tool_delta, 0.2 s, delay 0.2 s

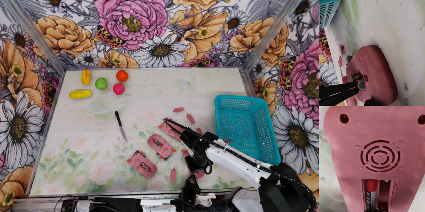R 172 804 119, 2 98 -20, 95 5 30, 3. L 157 812 81, 35 50 79, -24 87 -44, 0. Camera 843, 1 88 48, 100 -1 0

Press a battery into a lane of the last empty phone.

R519501504498502501501 L498518507494501505500
